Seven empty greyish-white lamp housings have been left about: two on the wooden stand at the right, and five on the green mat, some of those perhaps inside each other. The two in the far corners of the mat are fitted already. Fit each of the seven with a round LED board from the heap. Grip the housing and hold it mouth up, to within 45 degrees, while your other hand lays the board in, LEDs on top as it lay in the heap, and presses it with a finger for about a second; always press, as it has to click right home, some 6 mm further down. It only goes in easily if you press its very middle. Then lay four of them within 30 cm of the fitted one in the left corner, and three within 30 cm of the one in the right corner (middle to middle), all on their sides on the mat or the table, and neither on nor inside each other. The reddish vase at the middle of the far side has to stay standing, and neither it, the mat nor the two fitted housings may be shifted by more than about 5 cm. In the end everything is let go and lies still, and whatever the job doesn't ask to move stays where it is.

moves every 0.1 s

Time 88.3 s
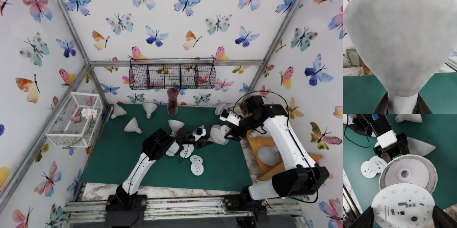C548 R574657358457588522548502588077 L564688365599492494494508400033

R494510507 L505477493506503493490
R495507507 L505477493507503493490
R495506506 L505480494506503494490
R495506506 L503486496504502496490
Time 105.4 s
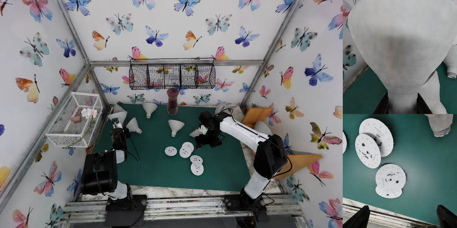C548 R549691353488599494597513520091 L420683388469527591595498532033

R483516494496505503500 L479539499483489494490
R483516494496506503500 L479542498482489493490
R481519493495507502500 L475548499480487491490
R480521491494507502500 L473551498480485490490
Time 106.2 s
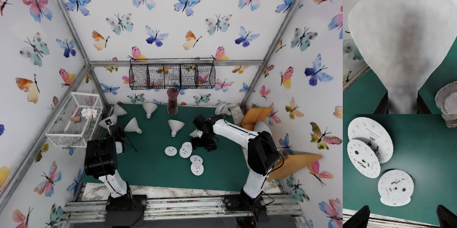C548 R545700352490599490599511506091 L404699390450545574583499556033

R486515492496502503500 L495538499487494493490
R487514491497501503500 L499536496488497494490
R488512491497500503500 L501535496489498494490
R488511491497500504500 L503532496490499494490
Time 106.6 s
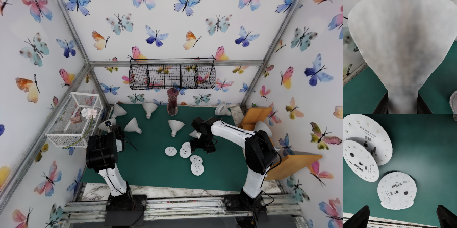C548 R544703351490599488599510503091 L401706390447550568579500561033

R489509492498499504500 L504524498492500495490
R489508492498499504500 L505521498493501495490
R490508491498498504500 L505521498493501495490
R490508491498498503500 L506523498493501495490
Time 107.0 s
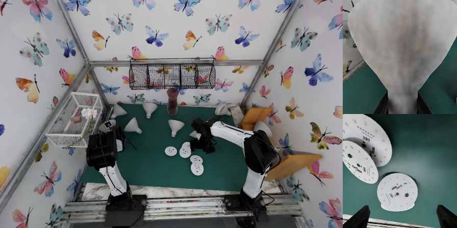C548 R544704351490599488599510502091 L401709390447552567579501562033

R491508491497498503500 L506524497493501496490
R490506491498498503500 L507521498493502496490
R491506492498498503500 L507518498494502496490
R491505492498498504500 L507516498494502496490
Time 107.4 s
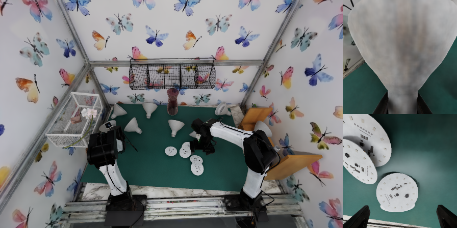C548 R544705350490599488599510502091 L401710390447552567578501562033

R491504493498498504500 L507516497493502496490
R491504493498498504500 L507517497493502496490
R491503493498498504500 L507517496493502496490
R492503494498498503500 L507516496493502496490
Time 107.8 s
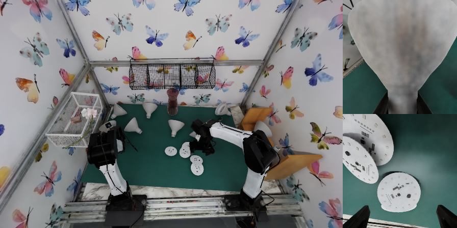C548 R543706349489598487599512503091 L401711390447553566578501562033

R494501496499498502500 L507513497494502496490
R497501498 L506510498495502497490
L505508498496501498490
L503506497497501499490
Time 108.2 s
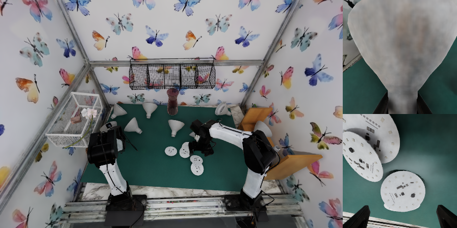C548 R542706348487598486599513503091 L401713389449556565579501561033

L502505497
L502505497
L502505497
L502505497
L502505497
L502504497
L502504497
L502504497
L502504497
L501504497
L501504497
L501504497
L501504497
L501504497
L501504497
L501503498499500499520
L501503498499500499520
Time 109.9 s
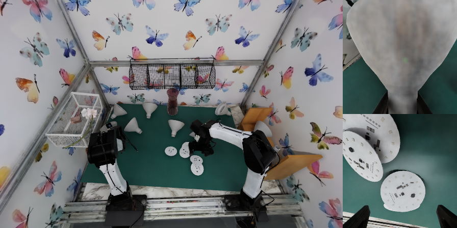C548 R542706348487598486599513504091 L402715388450559563579502561042

L503501489497498499519
L503490487499496500500
L506478479500492499500
L509471469498489498500
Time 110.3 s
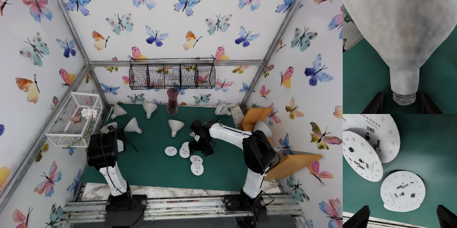C548 R542706348487598486599513504092 L406717382452566557579504561052

L504470476501489499500
L509468481502487499500
L516472481502485499500
L519474483502486499500
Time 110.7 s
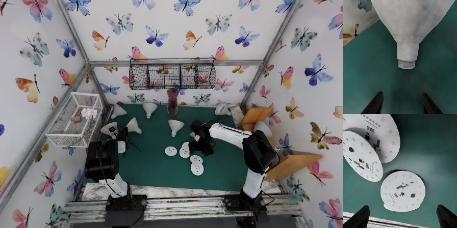C548 R542706348487598486599513504092 L413712374450571550575506566052

L522469492504486499500
L523467499505485498500
L525466506506485499500
L527466513507486499500
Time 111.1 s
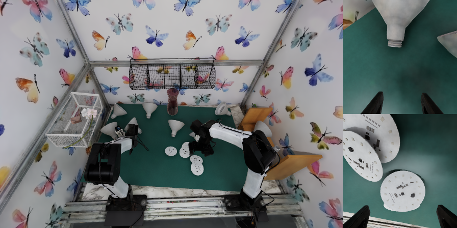C548 R542706348487598486599513504092 L425707373450575543570506571052

L526469516506485499505
L526473520505486499500
L517481515505488500500
L516485517504488500500
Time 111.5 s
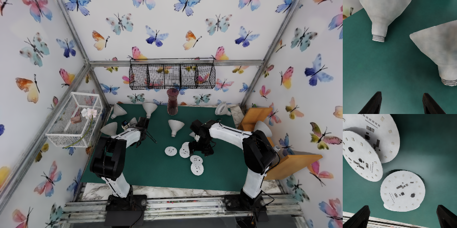C548 R542706348487598486599513504092 L436702378449577540565504576056

L517486521504487500500
L519485528505487500500
L521486533506488500500
L516488530505487500500
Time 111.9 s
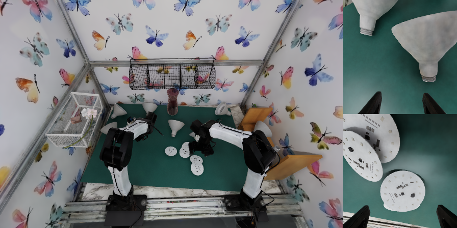C548 R542706348487598486599513504092 L444702386448578534558503581056

L512490530505488501500
L505491520505490502500
L501492517505492502500
L498493518505493502500
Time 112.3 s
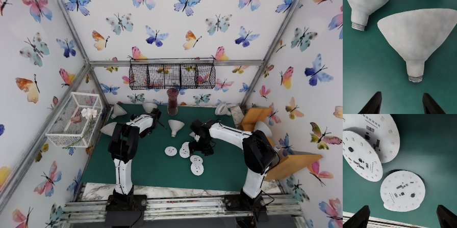C548 R542706348487598486599513504092 L448702391447579529552504585056

L499493523507494502500
L499494523507494502500
L498494520507495502500
L497492518507496502500
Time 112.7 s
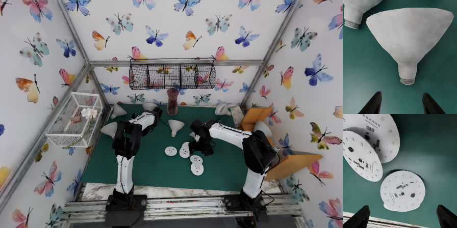C548 R542706348487598486599513504092 L449704394446580527549503587056

L495493514506497502500
L493494512506497503500
L491496512505497503500
L491497512505497503500
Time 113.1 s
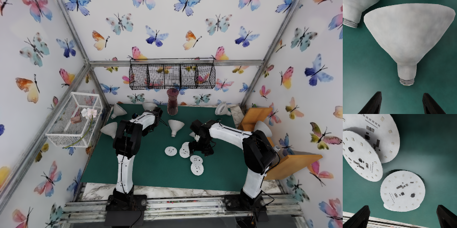C548 R542706348487598486599513504092 L449705395446580526549504587056

L492495512506498503500
L493492512507498502500
L493491513507498502500
L493491513507498502500
L493491513507498502500
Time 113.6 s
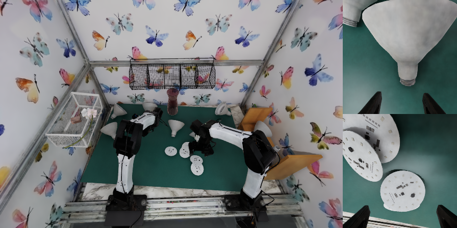C548 R542706348487598486599513504092 L449706395446580526549505587056

L493491513507498502500
L493491511507498502500
L495492509505498502500
L498494507504499501500
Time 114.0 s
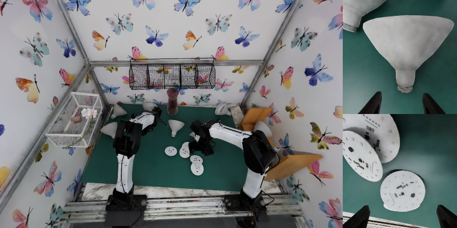C548 R542706348487598486599513504092 L447705397444578529547502588056

L500495504
L501498502
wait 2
R499505499 L498505501
R499510498 L495510503
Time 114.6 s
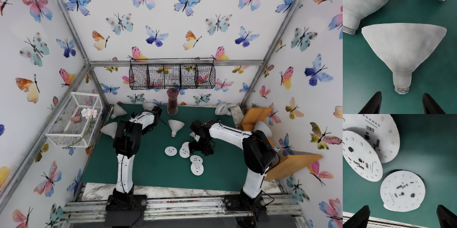C548 R542707348488598486599513504092 L447704398444577530547500588056

R498515496 L491516505
R497518496501500499500 L489522504498499500500
R497513499 L492522501
R496510501 L494522499496501501500
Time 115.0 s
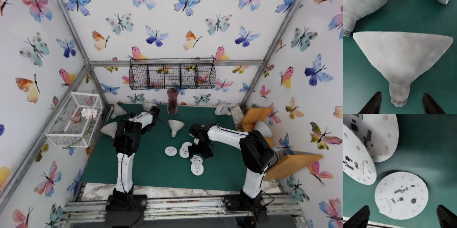C548 R542711346489598484599512506092 L444707401443577530544498590056

R497508503503502501500 L495520498497502501500
R498508502502502501500 L495519498497502500500
R498508502 L494520496496501501500
R498507502 L494519497496501501500
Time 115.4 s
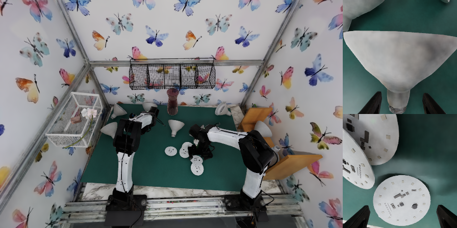C548 R541713346488598485599512505092 L443709402443576531544497590056

R497507502 L495520496496502501500
R498507501 L496518496496502500500
R498506501 L496517495496502500500
R498506501 L496517495496502500500
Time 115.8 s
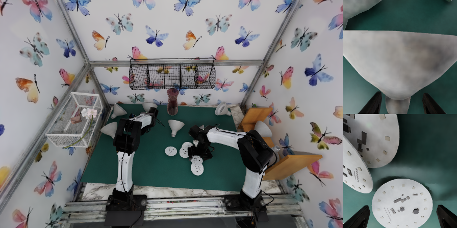C548 R541715345488598485599513506092 L442711402443576531545497589056

R498504501 L498516494495502500500
R498503501 L499515493495502500500
R499502501 L499514493495501500500
R499502501 L500512493496501500500
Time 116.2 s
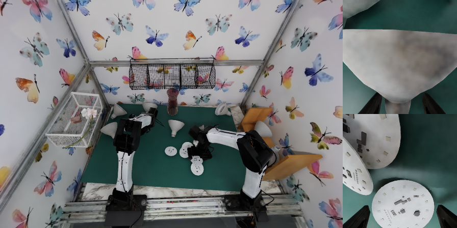C548 R541715345488598485599513506092 L441712402443576531545497589056

R500502501 L500512493496501500500
R499502501 L500512493496501500500
L500511493496501500500
L500508495497501500500
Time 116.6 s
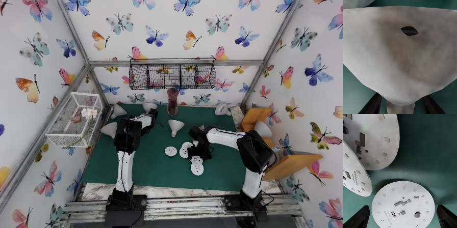C548 R541716346488598486599513504092 L441714401443576530545499589056

L501504498
hold
hold
hold
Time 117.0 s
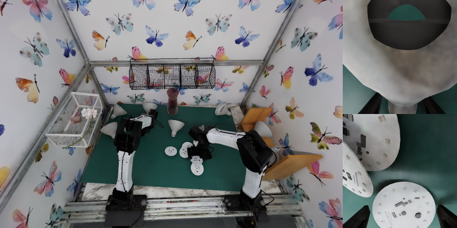C548 R541716346488598486599513504092 L441715401443577529546500589056

R501500500500500499479 L501500500500500499460
R501500500500500499479 L501500500500500499460
R503495498499500499488 L500495500499501500461
R505489496498500498493 L499490499499501501467
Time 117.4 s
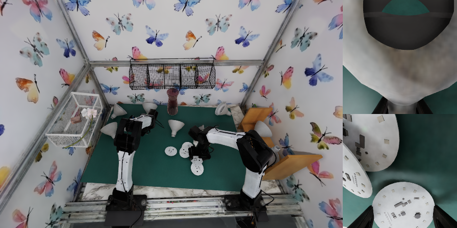C548 R541716346488598486599512504078 L441715401443577529546500589034

R505480499498501499493 L501476503502503503467
R504470501499502499493 L503463508506505504467
R503462505501505501490 L511453504511510507490
R503459506503506502490 L517444500516514510490
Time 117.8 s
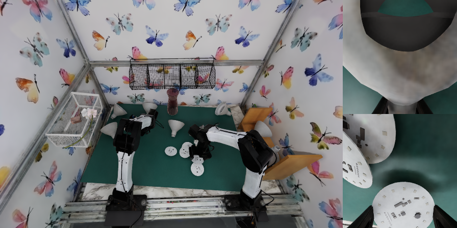C548 R542712345490598484599510502078 L442713400443576532551502586034

R505456504503508502490 L528443494519517512490
R506456505503509503490 L534447495521518513490
R506457506503509503490 L536456495522518513490
R507458505503509503490 L535462493521517513490
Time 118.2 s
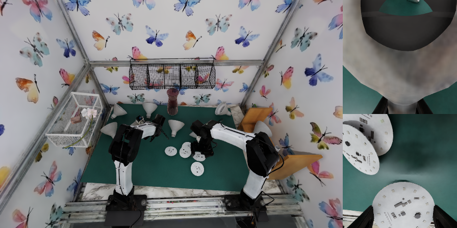C548 R543702346489598486599511495078 L453705393445565552569500573034

R506466504502507502490 L524465498519511509490
R505466504502507503490 L526464499520510508490
R506465504503508503490 L529464496521511507490
R505467504503507503490 L525467494519509506490
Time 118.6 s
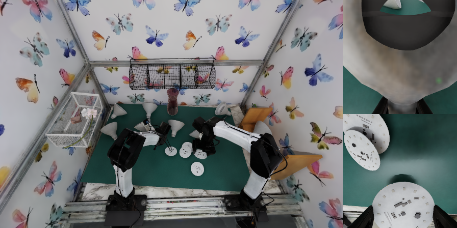C548 R544696346488598487599511489078 L462704388449556566579501561034

R505464505504507504490 L531468491518510506490
R505464505503507504490 L533467492519510505490
R505467505503507504490 L528469491518509504490
R505466504503507504490 L531470487518510504490
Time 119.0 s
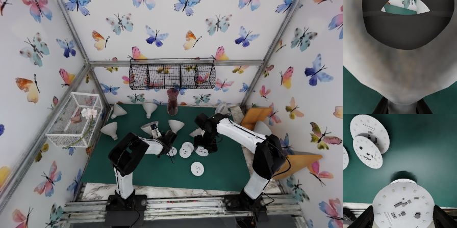C548 R545690348486598489598512484078 L472703383456547577587503548034

R505465503503507504490 L532469486519510504490
R504466503503507504490 L530469486518509503490
R504465503504507504490 L533469485518510502490
R505465502504507504490 L533469484518509501490
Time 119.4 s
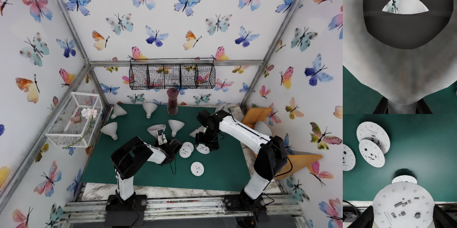C548 R546685349485598490597512478078 L482703376465537586593507535034

R505466502503507504490 L532470483517509501490
R505466503504507504490 L535472481517509501490
R505467502503508504490 L534475479516509501490
R504467501503507504490 L534478478514509502490
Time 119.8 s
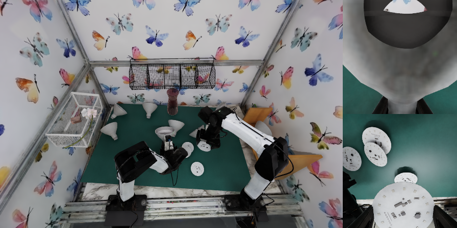C548 R547679350484598492595513473078 L494700369477526594597509521034

R504468501504508504490 L534483476513509503490
R503469501504507504490 L534485476512509503490
R503470501504507504490 L534487474511509502490
R503474501504506504490 L523486483509505500490
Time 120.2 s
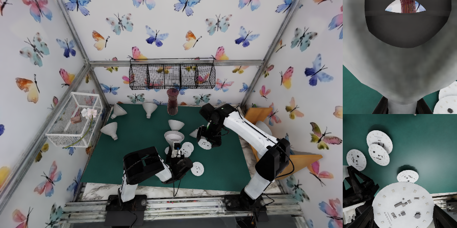C548 R547674350483598494594514468078 L506700360490519598598516507034

R502476501504506504490 L524485483509505499490
R502477500504506504490 L527487481509506500490
R500475501504506504490 L530489478508507501490
R498476501504506504490 L537489475508509501490
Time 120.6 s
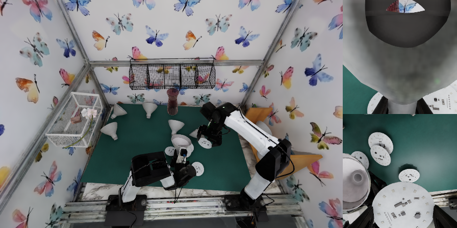C548 R547672350482598495592515463078 L514701354499514599597523498034

R497479500504506504490 L539485478508508500490
R498483499504506504490 L538483483508507498490
R496487498503505503490 L538481485507506497490
R495489497503504503490 L534481487507505496490
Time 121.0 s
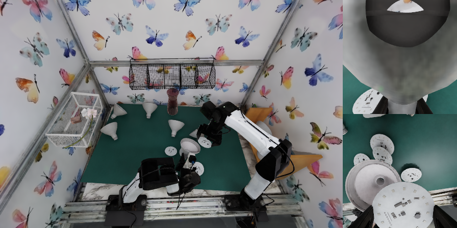C548 R546671350482598496590515458078 L525701348508509599595529489034

R495490497503503503490 L531481488506504495490
R496491498503502503490 L524483491505503495490
R497493498503502503490 L520484492504502495490
R497495498503502503490 L518485494503501494490
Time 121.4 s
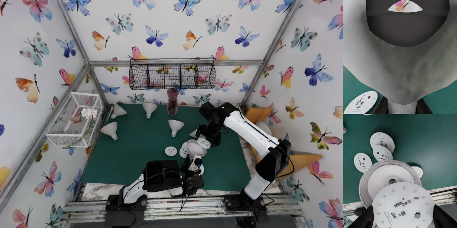C548 R545671349482598495589514457078 L532699346513506599594531486034

R496495497503501503490 L518486494503501493490
R496493498504501503490 L516487494502501493490
R497491499504501503490 L512488495502501493490
R498493498504501503490 L509488496502501493490
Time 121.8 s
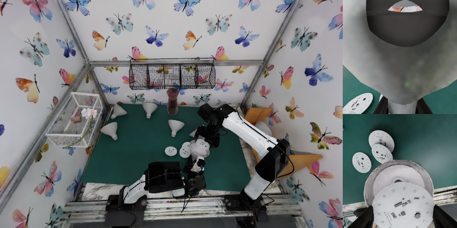C548 R544673349482598495589514456078 L535699344514505599594532485034

R499494497503500503490 L507489497501500493490
R500496496503500502490 L506489498501500493490
R499495497503500502490 L506489498501500493490
R499492498504500503490 L506489498501500493490
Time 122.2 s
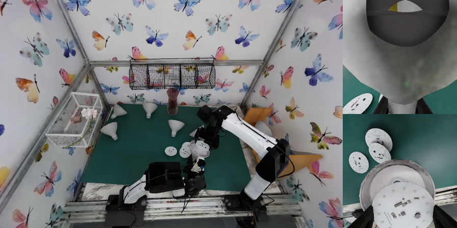C548 R544675348483598494589513456078 L535698344514504599594531485034

R500490500504500503490 L505490498501500494490
R500489500504500503490 L504492498501500495490
R501488500504500503490 L501495499
R501489500504500503490 L500497500
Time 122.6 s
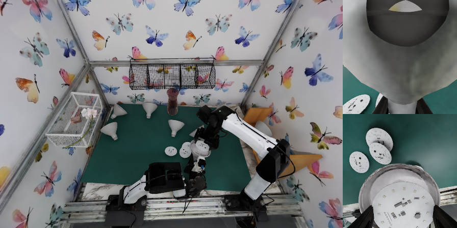C548 R544675347482598495589514456078 L536696344514502599595526485034

R501490500504500503490
R500494500
hold
R500502501
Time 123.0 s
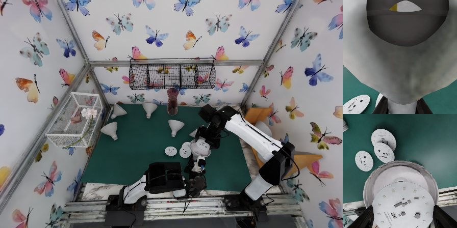C548 R544672347480598498588518457078 L536696344514502599596526486034

R500502501
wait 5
R497506500
R495512499498500500490
R493517498
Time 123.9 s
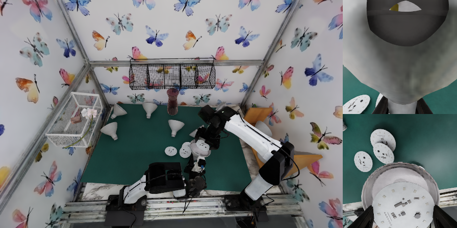C548 R544674347480598498588517456078 L536696344514502599596526486034

R490519498
R489518498
R490515499
R492511500
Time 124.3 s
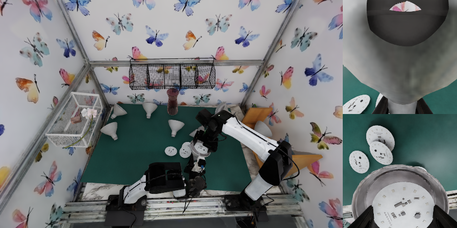C548 R542679346480598497589516457078 L536696344514502599596526486034

R494508500
R495505500
R496504499
R496502499
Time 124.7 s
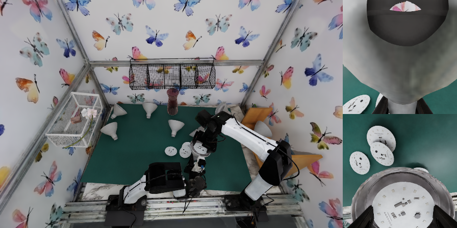C548 R541680347480598497588517456078 L536696344514502599596526486034

R497502498
R497502498499500500514
R498502498499500500509
R498502499499500500506
